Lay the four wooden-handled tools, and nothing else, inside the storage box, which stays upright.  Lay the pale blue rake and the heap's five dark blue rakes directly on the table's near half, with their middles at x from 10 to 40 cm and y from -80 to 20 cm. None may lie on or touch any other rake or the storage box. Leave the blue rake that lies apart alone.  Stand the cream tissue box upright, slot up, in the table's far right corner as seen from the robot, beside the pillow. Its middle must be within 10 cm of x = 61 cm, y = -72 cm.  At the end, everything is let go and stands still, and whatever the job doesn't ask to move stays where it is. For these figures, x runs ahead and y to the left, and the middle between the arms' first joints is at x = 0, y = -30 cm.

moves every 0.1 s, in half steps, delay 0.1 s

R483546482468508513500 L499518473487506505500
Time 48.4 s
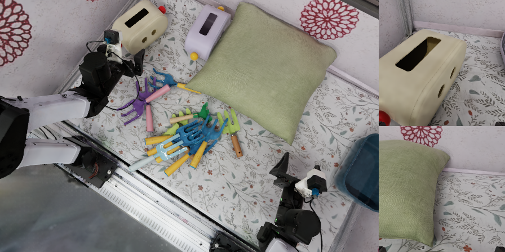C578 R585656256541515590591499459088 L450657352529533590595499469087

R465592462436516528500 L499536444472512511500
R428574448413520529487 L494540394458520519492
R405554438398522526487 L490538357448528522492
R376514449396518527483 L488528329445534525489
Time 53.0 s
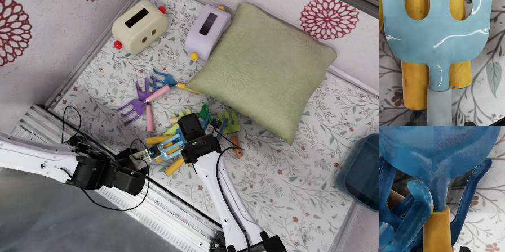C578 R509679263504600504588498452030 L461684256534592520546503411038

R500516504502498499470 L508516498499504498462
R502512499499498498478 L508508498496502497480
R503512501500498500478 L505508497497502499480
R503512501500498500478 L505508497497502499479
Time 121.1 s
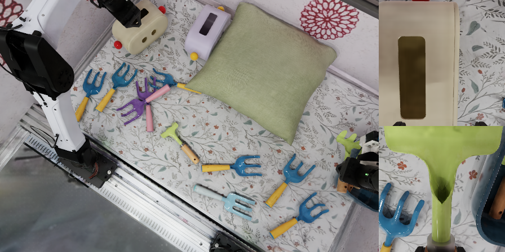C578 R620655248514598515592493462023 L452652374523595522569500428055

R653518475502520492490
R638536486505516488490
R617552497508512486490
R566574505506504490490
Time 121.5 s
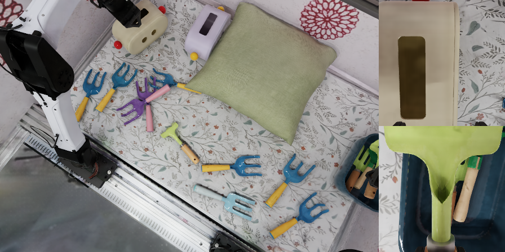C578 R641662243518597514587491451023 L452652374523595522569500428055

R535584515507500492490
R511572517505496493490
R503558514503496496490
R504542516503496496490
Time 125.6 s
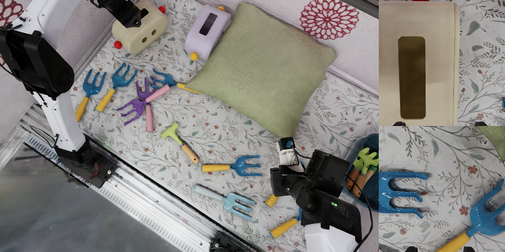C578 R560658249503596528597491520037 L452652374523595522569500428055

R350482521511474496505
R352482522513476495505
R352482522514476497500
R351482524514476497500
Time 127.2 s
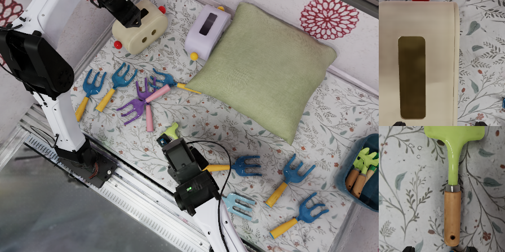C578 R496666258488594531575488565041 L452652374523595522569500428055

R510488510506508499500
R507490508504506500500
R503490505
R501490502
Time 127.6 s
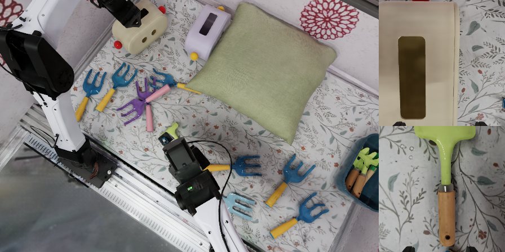C578 R497666259490594533576486563041 L452652374523595522569500428055

R498492501
R498492501
R498492501
R498494501
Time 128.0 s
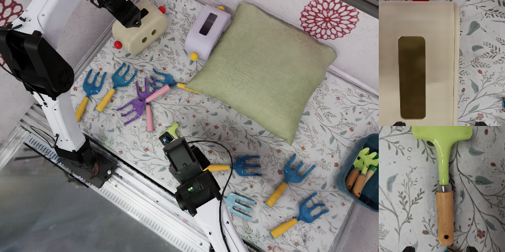C578 R498666259490594534577486562041 L452652374523595522569500428055

hold
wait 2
R493512517506498503500 L507514512503500501500
R486526533510498506500 L515528524506500499500
R488558541510498506500 L523556529506500499500
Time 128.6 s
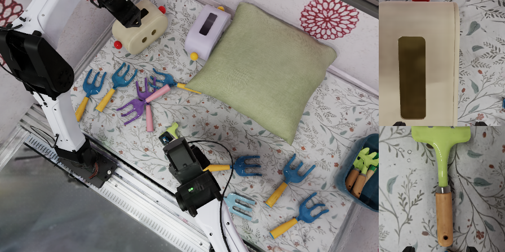C578 R497665261489593536577485562041 L452652374523595523569500428055

R493590541505496504500 L528584530
R496604530497496499500 L526592522
R494596522496496497500 L522584520498498501500
R488574520497494499500 L517564518
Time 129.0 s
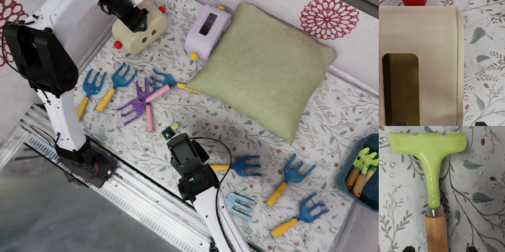C578 R497677266489592538578485560041 L456664377523595522568500427055

R488564516500494500500 L514550517
R491558509497494499500 L510546510501498502500
R496556502494494497500 L508544507
R498548496494494497460 L505538504497498504460
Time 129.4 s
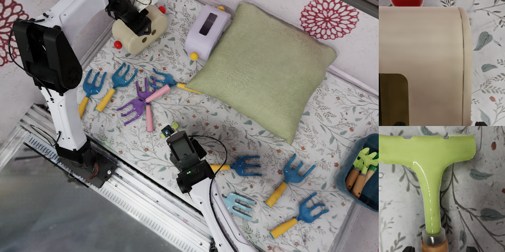C578 R496683269488591539578484560041 L458669379524594523569500427055

R500540496494496497460 L503530501497498504460
R501532493495496498478 L500522500497498504463
R501532493492496498478 L500522500497498504465
R501532493492496498478 L500522500497498504465
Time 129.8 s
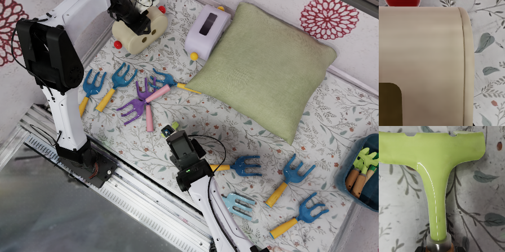C578 R496684269488592538578484561023 L458670379524594523569500427036

R501532493494496497490 L500522500497498504465
R507516483488496495490 L498508492496498505490
R512500473485496493490 L495494487491500505490
R516470466481498490490 L497474486493500504490
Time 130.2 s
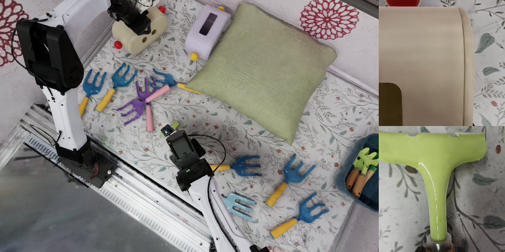C578 R496684270488591539578484561022 L458670379524594523569500428036

R517440464479498491490 L496454484493500504490
R512396473485498494490 L494424485498500501490
R506360485496498500490 L494396489504500498490
R495354503507498505490 L497372499515500494490
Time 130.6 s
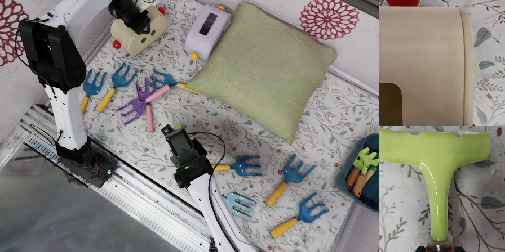C578 R498677267493595531577486562022 L458667378521596519569498428036

R488372511513496507490 L500356504521502493490
R493424499506496503490 L501364506523502492490
R500462491 L500362509526502490490
R500476488 L500388504523502492490
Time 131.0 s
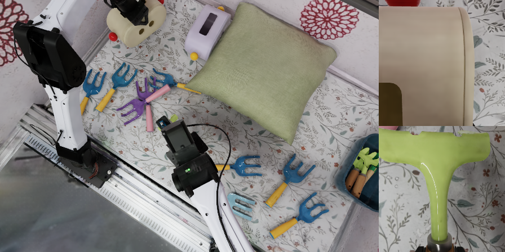C578 R496662270490593536577485562022 L458656379523595522570500428036

R498474492 L499410498519502492490
R496472497 L498418496517502493490
R496472500505498504490 L499418498517502493490
R494472501505498504490 L500418500519502492490
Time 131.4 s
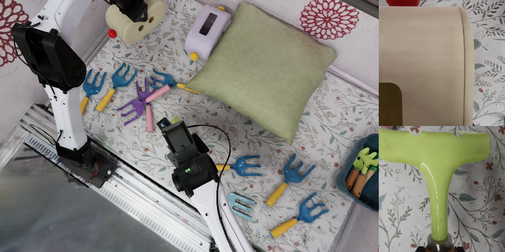C578 R497662268491594533577485562022 L458654379523595523570501428036

R495474503505498504490 L499416503519500492490
R495482503 L499420503519500492490
R498494501 L499430503517500493490
L501454502511500496490
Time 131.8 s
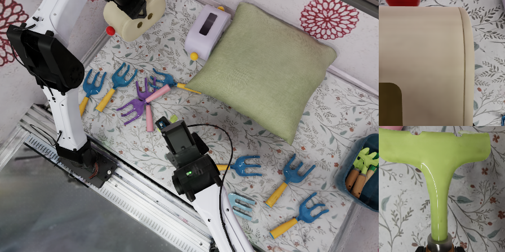C578 R496658269489593536577485562022 L458648379524593527570503428036

R501506497 L501484502
R500504500 L502508504
R500504500 L501520502
R500504500 L501518502
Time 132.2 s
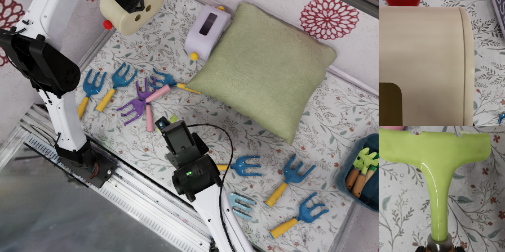C578 R496658269489593535577485563022 L458641380526591532570506429036

R500504500 L501518502
R500504500 L501518502
R500504500 L499518503
R500504500 L499518503
R500504500 L501518502
R500504500 L501516502
R500504500 L501514502
R500504500 L500508500
hold
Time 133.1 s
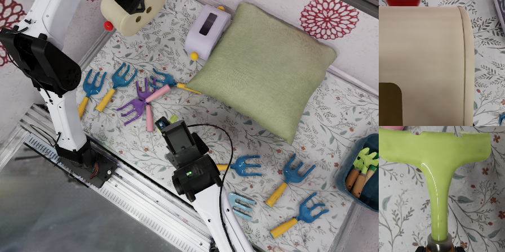C578 R496658269489593535577485563022 L458643380525592531570505428036

R500504500
hold
hold
L501496502
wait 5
R523502496500506500490 L501494490
R546498493500512500490 L503494480504498500490
R592494484500524500490 L506492449503496501490
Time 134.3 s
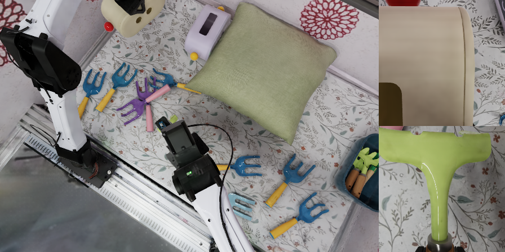C578 R497659269489593535577485562022 L458645379525592530570504428036

R626480476503534501490 L510476422504494500490
R649464473506542503490 L513452395509490500490
R656460469508544502490 L514442383511486499490
R657470466505544502490 L512450372507484501490
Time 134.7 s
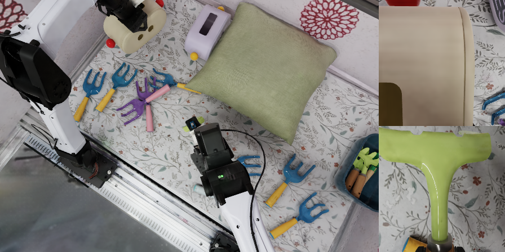C578 R521657266497593537589485543022 L460648362523594525570502429036

R655480463501544502490 L509466370504482503490
R655486463501542502490 L511480371502480504490
R653488464501540502490 L513488370500478504490
R653488462503538501490 L522486374500474504490
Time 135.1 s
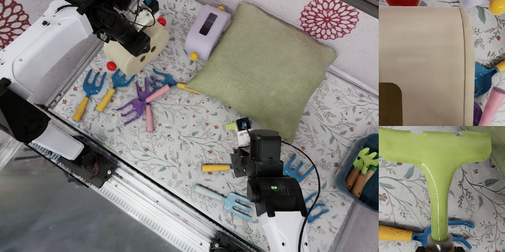C578 R548655262507592538598486516022 L464646339521595525573502432036

R652488465503536501490 L526486376502472504490
R650492466504536500490 L531490378502470504490
R650492470504536500490 L529496379500470504490
R651494476504536498490 L535498385501468506490
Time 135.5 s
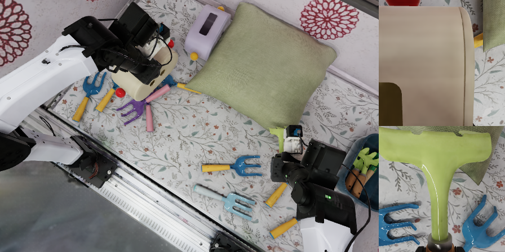C578 R572655256515592535599486493022 L473645321520595526576501435036

R656492485505536497490 L537500389501466506490
R660490488507536496490 L543500395502464508490
R662490487509538495490 L543502399502462508490
R662494487506538494490 L550502409505460509490
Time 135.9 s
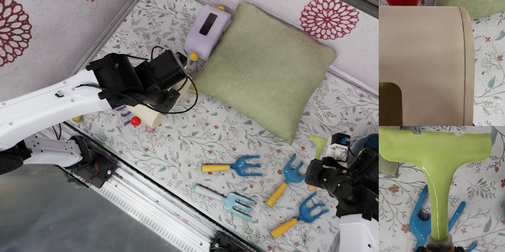C578 R598656251523593529594486470022 L485645300519595525580500440036

R661498485506538494490 L559500413507460508490
R662500484506540494490 L559504420507462505490
R665500480505544493490 L557508425506464503490
R653514487507540492490 L542528452507468501490
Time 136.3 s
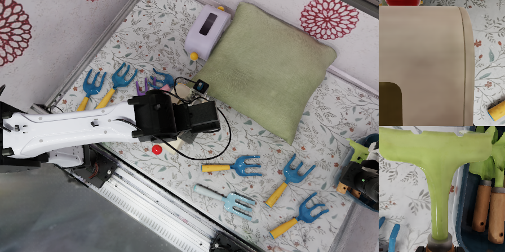C578 R624659248529592525586486450022 L500646281517595525586498448036

R638528493509536491490 L533546473508474498490
R588558498507524492490 L510566497510480501490
R550576500505516493490 L496578514511484503490
R522568502503508494490 L483582519512488509490
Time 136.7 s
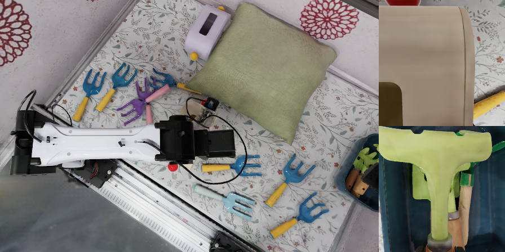C578 R644668245535591521575486436022 L507655273518595525590495456036

R506558503503506496490 L478574519512492509490
R505546502501504497490 L482554517512494509490
R502540499502504499490 L483542519511494508490
R502528499 L480536518512494509490
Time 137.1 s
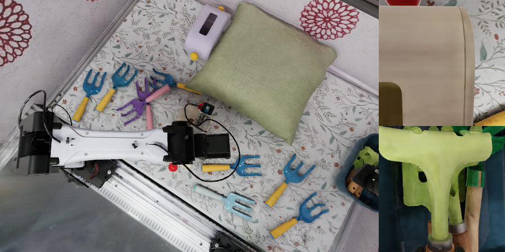C578 R644677245535591521575486435022 L506665273517595526591496458036

R502520499 L473538517511494512490
R502514499 L470530516512496514490
R502514499 L471520518512496514490
R502514499 L476512518511496512490
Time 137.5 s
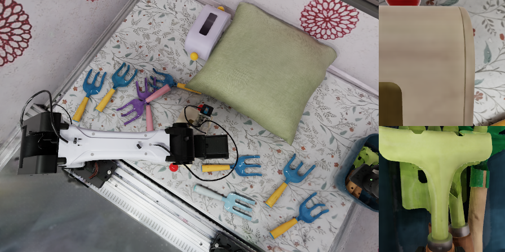C578 R644677245535591521575486435022 L506668273516595526591496458036

R502514499 L476508518511496512490
R502514499 L473510517512496514490
R499512498 L473510517512496514490
R499512498 L472508515509496513490
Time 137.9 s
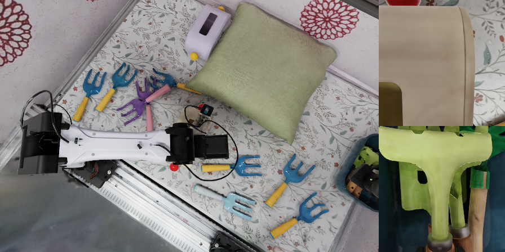C578 R644677245536591521575486435022 L506668274516595527591496459036

R496512497 L476506511507498512490
R496512497 L481504506505498509490
R496512497 L489502504
R496512497 L496502500
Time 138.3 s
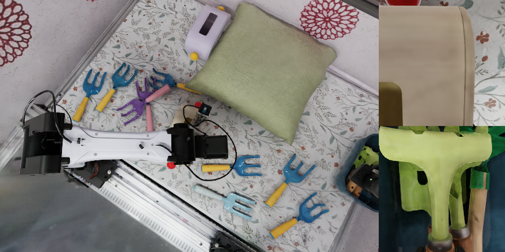C578 R644677245536591522575486435022 L503669276511594531592502460036

R496512497
R498512496
R498512496
R496512497
R496506497496502502517 L501502497499502498515
R498502496496502502517 L501504497499502498515
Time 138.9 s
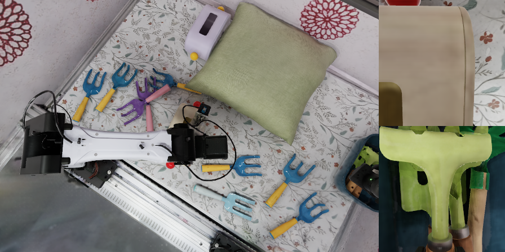C578 R644677245536591522575486435022 L503669276511594531592503460036

R498502496497502504515 L502502499499500498514
R494498494 L504500498
R482476487494500506500 L491482491497500504500
R468458479491500509500 L478466485498500508500
